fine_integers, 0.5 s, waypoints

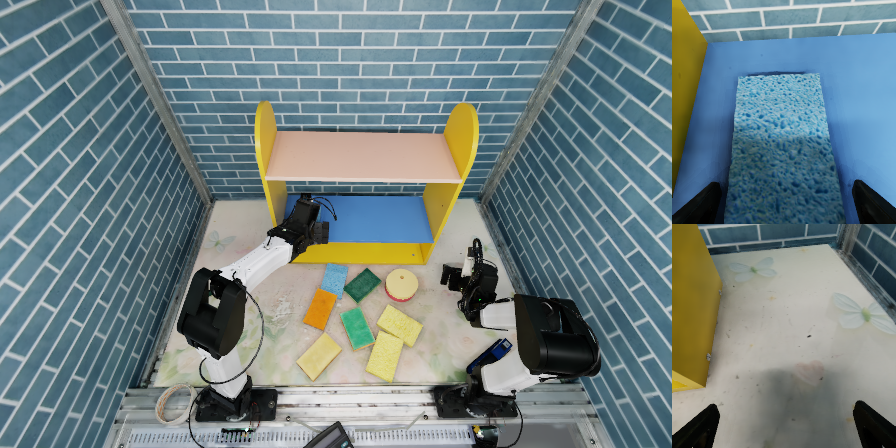R 368 -357 63, 86 -14 -50, -16 -99 1, 94. L 464 137 165, 74 -4 -67, -7 -100 -1, 93. Camera -118 59 894, 63 -1 -77, -1 -100 0
36803,-35748,6329,26377,-2071,15283,9360,46384,13660,16525,28508,-1000,12673,9308

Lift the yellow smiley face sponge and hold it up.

36812,-35755,6346,26369,-2074,15290,9360,39153,8595,18955,28210,-4154,10636,9360
